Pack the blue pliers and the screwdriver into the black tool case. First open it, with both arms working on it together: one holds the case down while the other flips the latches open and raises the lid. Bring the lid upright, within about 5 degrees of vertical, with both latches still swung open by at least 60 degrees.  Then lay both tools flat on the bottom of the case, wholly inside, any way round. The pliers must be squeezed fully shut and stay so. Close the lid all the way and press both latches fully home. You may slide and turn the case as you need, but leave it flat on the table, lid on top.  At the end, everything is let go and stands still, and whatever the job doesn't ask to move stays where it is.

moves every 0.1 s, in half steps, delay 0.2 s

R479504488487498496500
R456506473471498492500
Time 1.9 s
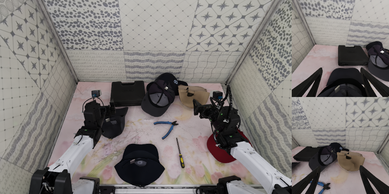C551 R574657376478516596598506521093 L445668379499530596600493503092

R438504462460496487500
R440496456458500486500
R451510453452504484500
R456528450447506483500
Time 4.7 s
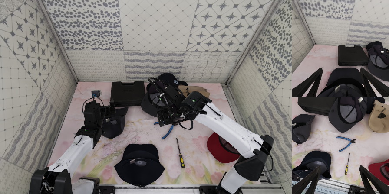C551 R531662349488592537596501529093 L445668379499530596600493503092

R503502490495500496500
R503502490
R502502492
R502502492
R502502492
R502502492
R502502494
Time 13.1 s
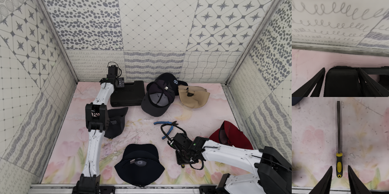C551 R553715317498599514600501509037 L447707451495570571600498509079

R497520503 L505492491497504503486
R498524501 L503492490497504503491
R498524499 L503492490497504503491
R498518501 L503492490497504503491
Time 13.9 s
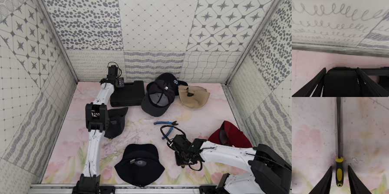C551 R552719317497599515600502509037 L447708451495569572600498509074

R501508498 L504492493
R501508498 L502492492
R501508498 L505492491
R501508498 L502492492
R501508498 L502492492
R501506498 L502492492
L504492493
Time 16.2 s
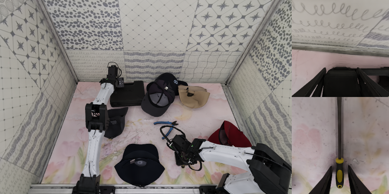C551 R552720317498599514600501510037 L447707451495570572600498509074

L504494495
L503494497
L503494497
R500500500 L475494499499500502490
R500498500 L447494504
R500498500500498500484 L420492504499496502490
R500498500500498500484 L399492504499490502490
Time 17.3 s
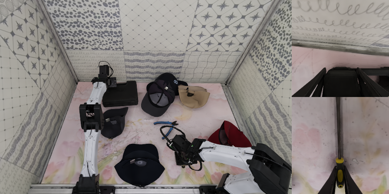C551 R553720317498599514599501510018 L432707449492572569599500512074

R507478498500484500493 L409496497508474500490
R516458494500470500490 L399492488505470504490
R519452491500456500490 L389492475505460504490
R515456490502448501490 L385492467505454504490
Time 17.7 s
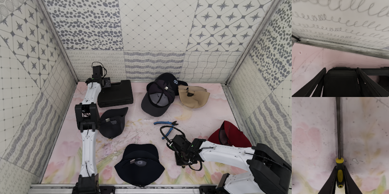C551 R553720317498599514599500513018 L422708448489572569598498518074

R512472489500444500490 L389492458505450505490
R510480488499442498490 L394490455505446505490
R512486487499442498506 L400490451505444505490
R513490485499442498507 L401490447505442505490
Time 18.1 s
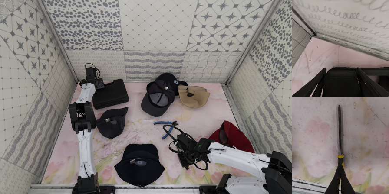C551 R555714316493599514593501536003 L409708443478572566594498534074

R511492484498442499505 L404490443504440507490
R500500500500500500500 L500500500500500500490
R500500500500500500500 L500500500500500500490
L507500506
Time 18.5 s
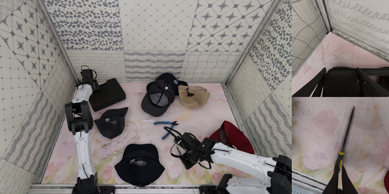C551 R557713316491599513582500558009 L401708436466573560586498551074

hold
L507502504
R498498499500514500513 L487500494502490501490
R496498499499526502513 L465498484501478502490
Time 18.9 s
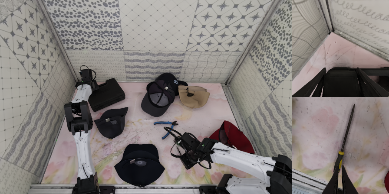C551 R557713315492599512583500556009 L400707436465572559586499552074

R496500501499538502520 L450498471503466503490
R493500502500544500514 L435494459503456505490
R495508503500536500507 L428494446502446507490
R496514507502524499500 L426494439502442507490
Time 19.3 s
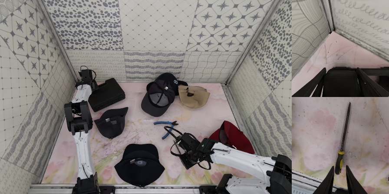C551 R557714315492599511588501547032 L399708435463573558583498555074

R495518509504514501500 L428494432502440507490
R498524508504508499500 L433494427500440506490
R500528506504506499500 L440492425500440506490
R498528508504504499500 L447492423500442506490
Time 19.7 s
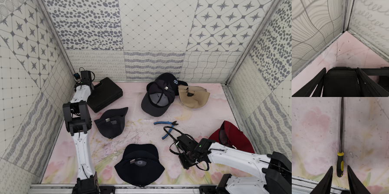C551 R556715315494599511593502538035 L393708430453572551572498569074

R496518507506504500500 L454492422500442506490
R495508509506502500500 L460490422500442506490
R495502509506502502500 L468492424500442506490
R498500508 L472490423498442508490
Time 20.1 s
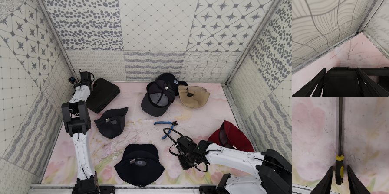C551 R557720314495599510593501537035 L389708422443572539555499583074

R500502506 L480490440498456506490
R503500505 L486490446498460506490
R503502505 L491490452498462506490
R503502503 L494490455498464508490
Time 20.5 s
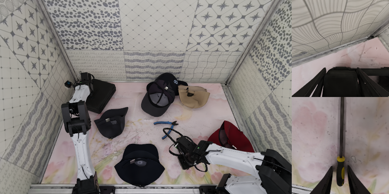C551 R556720315493599512593502537035 L386708412435572524533499594074

R503500503 L495492467500472508490
R503500505 L494498476502474507490
R503500505 L495500482504476507490
R501500504 L497500482504476507490
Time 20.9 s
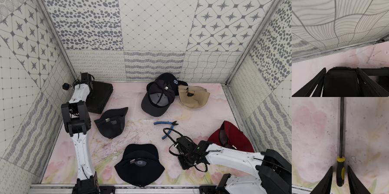C551 R556720315493599512593502537035 L385706406432572513521502598074

R501500504 L496502484505474505490
R503500505 L498504485507474506490
R503500505 L498504491507478506490
R503500505 L497504495506484508490
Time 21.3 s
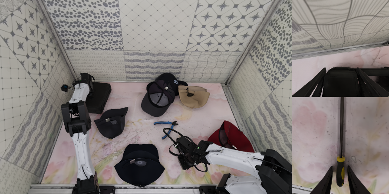C551 R556720315493599512593502537035 L385706403431572507514503599074

R501500504 L497502503506488508490
R501500504 L496504505506490508490
R501500504 L498504508507492506490
R503500505 L497504510507492506490
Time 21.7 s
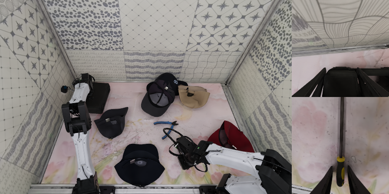C551 R556720315493599512593502537035 L385706401431572503508503600074

R503500505 L497504510507492506490
L497504510507492506490
L497504510507494506490
L497504510507494506490
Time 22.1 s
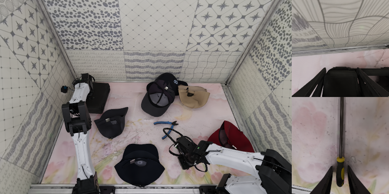C551 R556720315493599512593502537035 L385706400431572503507503600074

L497504510507494506490
L497504510507494506490
L497504510507494506490
L497504510507494506490
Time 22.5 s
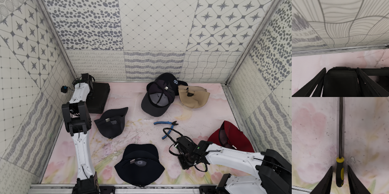C551 R556720315494599513593501537035 L385706400431572503507503600074

L497504510507494506490
L497502510505496505490
L496500507
L496500505
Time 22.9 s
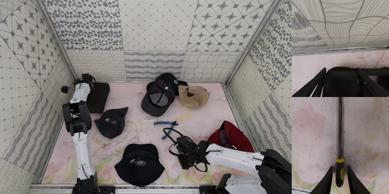C551 R556720315494599513593501536035 L385706401429571502506502600074

L498498506
L498498506
L496498505
L496500505
L496498505
L498498506
L498500506
L496498505
R500500500500500500487 L496498505501498502514
R501500498500500500487 L496498505501498502505
R500500500500500500480 L499500504501498502515
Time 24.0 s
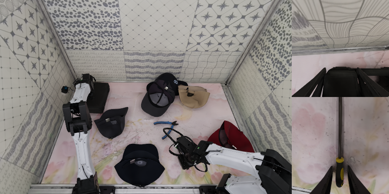C551 R556720315494599513593501536032 L385706401429570503505502600076

R500502500500500500487 L501508498498500499509
R500500500500500500493 L509484498496502499506
R498500499500500500494 L516454501496506499500
R498500499500500500494 L522434502496508499500
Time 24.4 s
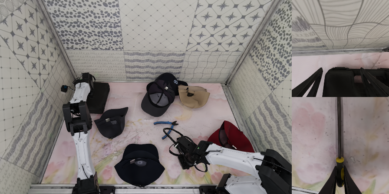C551 R556720315494599513593501536017 L384704402428569504504499600091

L522444504493524496494
L517460505489538495494
L510472507490550493492
L508468523496556493495
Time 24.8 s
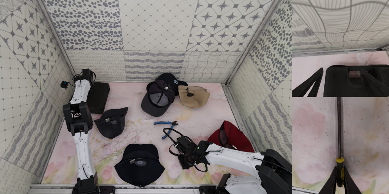C551 R556720315494599513593501536017 L386698403428569506509500600087

L506468537500560492492
L501474542503562490494
L497482541503562490492
L499484539503564490494
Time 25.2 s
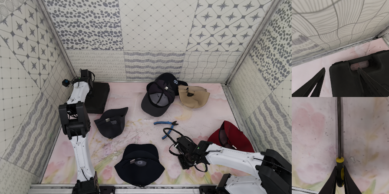C551 R556720315494599513593501536017 L389696403433573518533507594077

L502482542502566492492
L506478543504566493494
L506476543505566491492
L507476541505566491494
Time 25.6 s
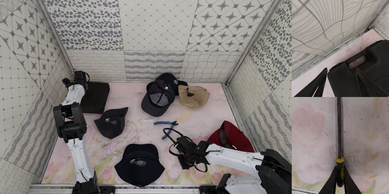C551 R556720315494599513593501536017 L387698406444577531557508582067

L507476540507568491492
L510476538507568491494
L512476537506568493492
L514474537506568493494
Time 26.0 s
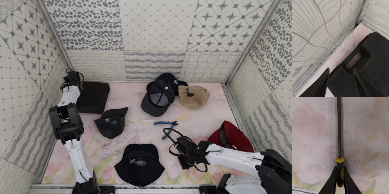C551 R556720315494599513593501536017 L387699409458580542577507563057

L513472541507568491492
L511478541507568491494
L513500535501570490492
L518522524495570488494
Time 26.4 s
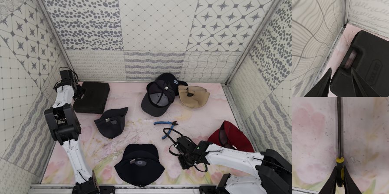C551 R556720315494599513593501536017 L386695413473581552591505540046

L521526521493570488492
L524520519493570488494
L526512512497554489500
L526510503499538489500
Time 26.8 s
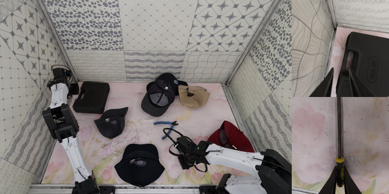C551 R556720315494599513593501536017 L385695418490583556599503514036

L527514493499524489500
L520508502503516490500
L515504506504512493500
L513504506504510493500
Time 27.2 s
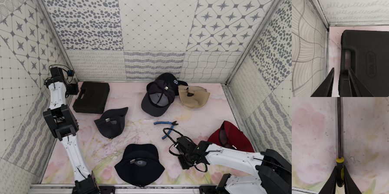C551 R556720315494599513593501536017 L386696418499584554600501499034

L513504506504510493500
L510502507506510493500
L510502507506510493500
L510502507506510493500
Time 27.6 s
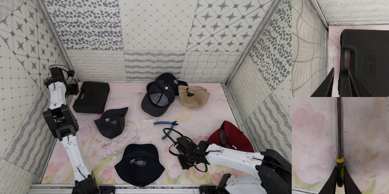C551 R556720315494599513593501536017 L387696418500584554600501498034

L510502507507510491500
L512502508507510491500
L510502507507510491500
L510502507506510493500
L510502507506508493500
L509502507506508493500
L509504507506508493500
L510502507506508493500
L510502507506508493500
L509504507506508493500
L510504507506508493500
L509502507506508493500
L509502507506508493500
L509502507506508493500
L510502509506508493500
R501494498500490500490 L510502509506508493500
R503488497500480500490 L507502506506508493500
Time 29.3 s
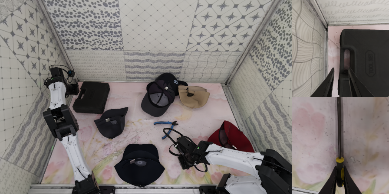C551 R556720315494599513593501536017 L387696418501584554600500497034

R504488495500466500504 L507502506505508495500
R504488495499454502500 L507502506505506495500
R506488493499448502500 L505502505504506495500
R509490490499444502490 L504502507505506495500
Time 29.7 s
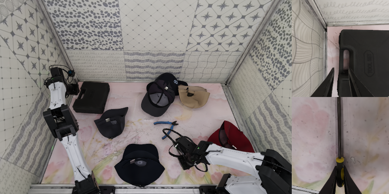C551 R556720315494599513591500542016 L387696418502584554600500497034

R510494488499442502490 L504500507505506495500
R513496485499440502504 L504500507505506495500
R511498484499440502500 L504500507505506495500
R510496486499440502500 L504500507505506495500
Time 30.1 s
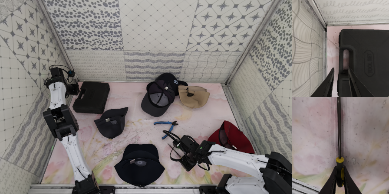C551 R557719315491599511575499566016 L388697418502584554600500496034

R508496486498440501490 L504500507505506495500
R508496486498440501490 L502500507505504497500
R509496484497440503504 L500502506
R509496482497440503500 L499502504
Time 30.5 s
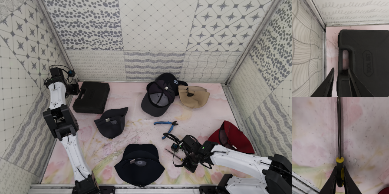C551 R558719314489599509555498584016 L388696418504584555600498495034

R509496482497440503500 L499504502
R509496482497440503490 L500506500
R510498480497440503490 L500504500
R510498480497440503504 L500506500
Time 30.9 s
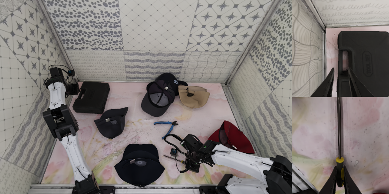C551 R559719313488599506530498595016 L388696418505583556600498494034

R508502479496440505500 L500506500
R507504481496440505500 L500504500
R505504483495456505514 L500504500
R502502484495472505507 L500504500
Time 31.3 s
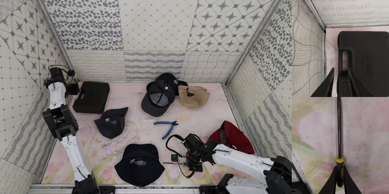C551 R560719313488599502503498600016 L388696419505583556600498494034

R500500485495484505500 L500504500
R502500486495492503500 L500504500
R502500486495496503500 L500506500
R501500488495498503500 L500504500
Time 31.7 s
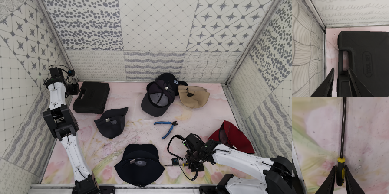C551 R560720312487599501488497599024 L388696419505583556600498494034

R503500488495498503500 L500506500
R503500488495498503513 L500504500
R503500488495498503513 L500504500
R501500488495498503507 L500504500
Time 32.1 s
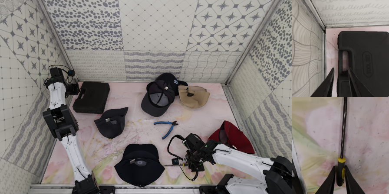C551 R560720312487599501488497599026 L388696419505583556600498494034

R501500488493500502500 L500504500
R501500488493500502500 L500504500
R503500488495500503500
R501500488495500503500
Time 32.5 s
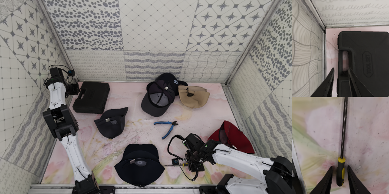C551 R560720312487599501488497599036 L388696419505583556600498494034

R501498488495500503500 L500504500
R503454490495500503500
R503410490495500503500
R488386521497494503508
R478390548495488503508
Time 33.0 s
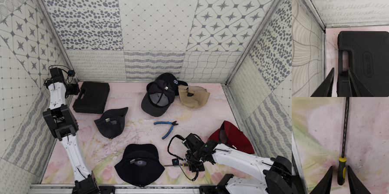C551 R561718312488599500487498599036 L388696419505583556600498494034

R480434557490484497514
R483468553487482494510
R481484551489480495505
R475482559492478498510
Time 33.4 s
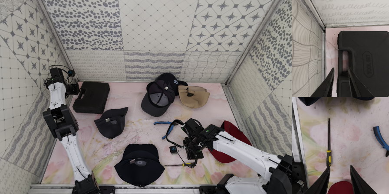C551 R555702323487599503484495599050 L388697419505583556600498494034

R471478566496478501510
R470478570498480501505
R472478569496480501510
R474480568496480501510
